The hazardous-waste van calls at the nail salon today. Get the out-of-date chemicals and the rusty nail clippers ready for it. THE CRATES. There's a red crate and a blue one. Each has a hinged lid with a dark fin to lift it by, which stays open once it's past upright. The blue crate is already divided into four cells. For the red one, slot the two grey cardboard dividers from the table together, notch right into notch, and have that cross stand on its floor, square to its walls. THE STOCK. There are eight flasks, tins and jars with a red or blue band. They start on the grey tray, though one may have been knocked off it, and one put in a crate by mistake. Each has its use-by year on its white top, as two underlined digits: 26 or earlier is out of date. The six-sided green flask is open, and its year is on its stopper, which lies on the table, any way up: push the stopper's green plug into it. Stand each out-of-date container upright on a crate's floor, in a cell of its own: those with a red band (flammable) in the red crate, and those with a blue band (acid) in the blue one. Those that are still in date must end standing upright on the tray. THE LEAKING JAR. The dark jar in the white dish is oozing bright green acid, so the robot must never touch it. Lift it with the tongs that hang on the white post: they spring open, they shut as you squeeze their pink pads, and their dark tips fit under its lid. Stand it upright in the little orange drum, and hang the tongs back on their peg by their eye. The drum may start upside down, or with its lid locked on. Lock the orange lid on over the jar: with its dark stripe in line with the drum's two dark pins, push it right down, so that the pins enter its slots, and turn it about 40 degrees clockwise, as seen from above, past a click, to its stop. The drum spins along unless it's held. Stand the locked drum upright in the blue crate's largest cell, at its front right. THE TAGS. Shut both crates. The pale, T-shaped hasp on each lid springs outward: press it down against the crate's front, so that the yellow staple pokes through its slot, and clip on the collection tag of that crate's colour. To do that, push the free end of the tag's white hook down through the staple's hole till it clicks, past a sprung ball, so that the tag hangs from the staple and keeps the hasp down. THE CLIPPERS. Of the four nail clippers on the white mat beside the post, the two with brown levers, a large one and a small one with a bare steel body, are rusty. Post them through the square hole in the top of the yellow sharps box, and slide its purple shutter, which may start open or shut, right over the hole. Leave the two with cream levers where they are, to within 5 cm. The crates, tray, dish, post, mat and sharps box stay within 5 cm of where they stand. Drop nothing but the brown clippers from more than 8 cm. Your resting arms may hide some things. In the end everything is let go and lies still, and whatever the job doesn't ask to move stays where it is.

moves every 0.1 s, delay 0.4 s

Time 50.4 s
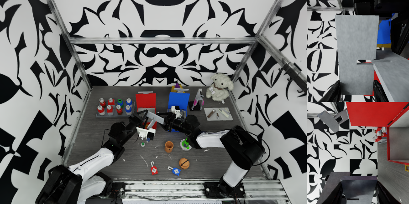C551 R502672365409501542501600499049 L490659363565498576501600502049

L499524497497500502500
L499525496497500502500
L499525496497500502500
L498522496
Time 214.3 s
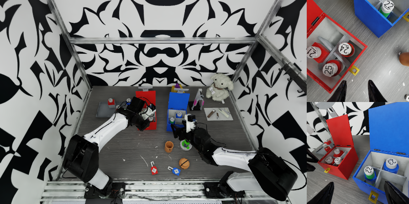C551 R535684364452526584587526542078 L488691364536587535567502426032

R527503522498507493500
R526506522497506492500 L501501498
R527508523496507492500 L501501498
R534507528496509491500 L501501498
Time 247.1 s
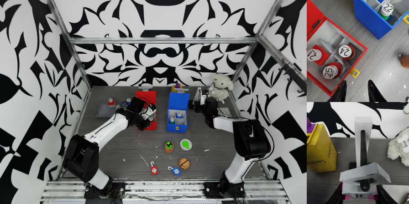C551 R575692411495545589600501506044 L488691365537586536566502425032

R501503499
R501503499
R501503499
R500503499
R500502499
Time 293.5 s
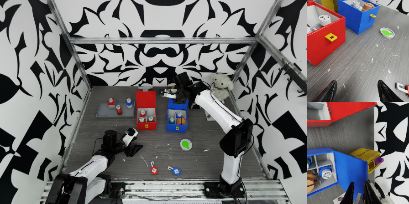C551 R529662396486579560507440580014 L479704341575547546559485420063

R503495478513506498500
R501496475512505499505
R500497477512505501505
R503497480510505501500
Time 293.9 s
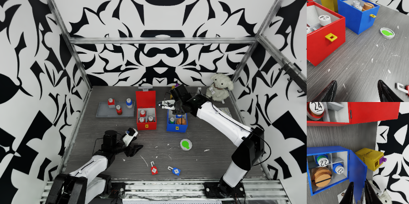C551 R527665383489575565500434576017 L479704341575547546559485420063

R501503479508503500505
R501506481508502501500
R501504483507502501500
R501509483508501501500
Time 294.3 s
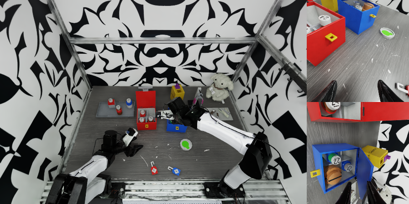C551 R527672374493572569496430572023 L479704341575547546559485420063

R499510486510501501500
R500508489510501501500
R499510491512500501505
R498512495515499501505
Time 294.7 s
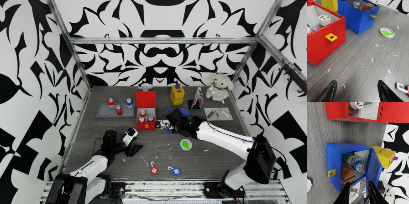C551 R527680367494571570492430571027 L479704341575547546559485420063

R498508497514499500500
R497507500514498499500
R494505505515498499500
R495512505514496497500
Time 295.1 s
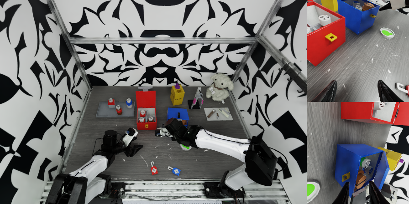C551 R527690361495568573487427567030 L479704341575547546559485420063

R496516505512496494500
R496515507511494492507
R495513508510493491507
R496505506508495493500
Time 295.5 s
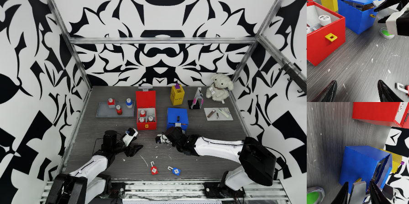C551 R528698359493563578482423561032 L479704341575547546559485420063

R497498505506497496500
R499495502504499498500
R500496501503500498500
R502491490502501499509
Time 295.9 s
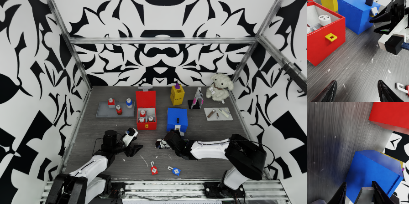C551 R527706360493559581471421554038 L479704341575547546559485420063

R504485481502501499509
R505480472501501499505
R508475470
R509480480501504500500
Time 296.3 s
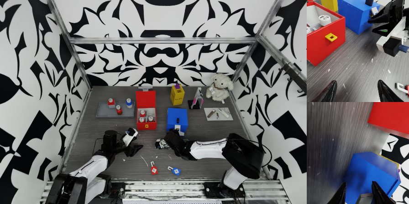C551 R526706360492556582468420551040 L479704341575547546559485420063

R511490489501505499500
R511498495500505498500
R509498497500504498500
R507497498501503499500
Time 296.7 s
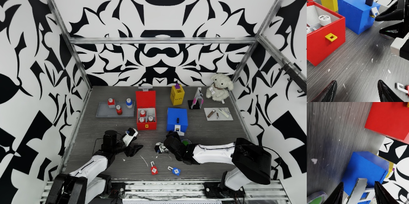C551 R525701353489555582467420549047 L479704341575547546559485420063

R505496498
R504495499
R502495499
R501496500
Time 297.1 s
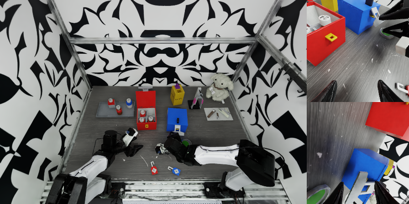C551 R526700352491556582467420551047 L479704341575547546559485420063

R500498500
hold
hold
hold
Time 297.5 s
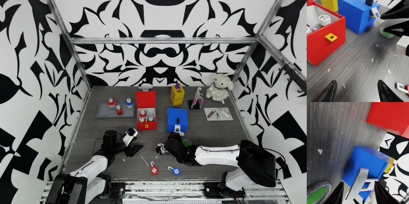C551 R527700351493555583467420550047 L479704341575547546559485420063

R492487506501502503495 L491497501498495502500
R485476512502504506495 L481495502496490504500
R479465518503506509500 L473492504495486506500
R477462524503506509500 L470490506494484507500
R480468526502505506500 L468491507493483508500
R483475527501504503500 L468492505492483508500
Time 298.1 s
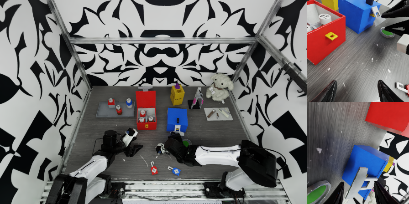C551 R527699351494555583468420551044 L478704341574548547560484422063

R484478529500505502500 L467493504492483508500
R483477530500504502500 L466493504491483508500
R482476531500504502500 L466492504492483509500
R483477532500503502500 L466491503492483509500
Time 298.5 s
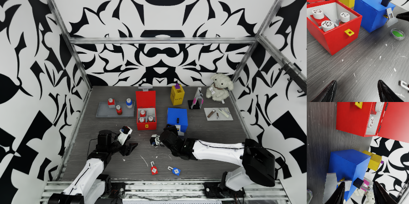C551 R519685358491550586480414547043 L469701342564553555572484432063

R483478532500503502500 L466490503493483509500
R483480532500503502500 L466490503493482509500
R481480532500502502500 L466490503493482509500
R480480533499502502500 L465489503494482509500
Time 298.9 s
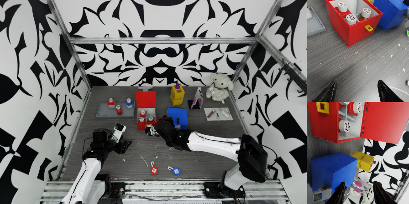C551 R513675366493548588486413546043 L460699343551562560583484446063

R481481533499501501500 L464488503494482508500
R481482534499501501500 L474491503495486506500
R481484534499501501500 L484493502497491504500
R482487532 L492496501498495503500
